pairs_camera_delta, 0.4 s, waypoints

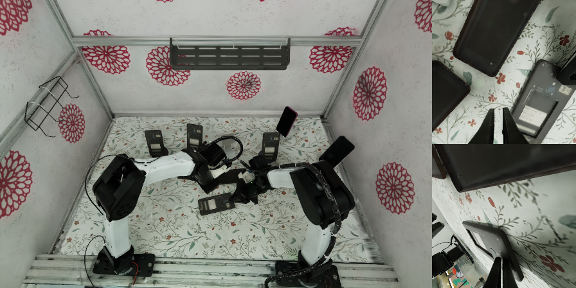R 66 222 908, -70 50 52, 71 58 40, 1. L -23 168 914, 18 48 86, 58 65 -49, 10. Camera 867, -2 -63 -78

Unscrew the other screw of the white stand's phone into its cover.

R: position x=+4 y=+3 z=+2 rotation rx=+0.0 ry=+1.4 rz=-0.6 grip=+1 | L: position x=-42 y=+61 z=-37 rotation rx=-7.2 ry=+3.9 rz=+24.1 grip=-1
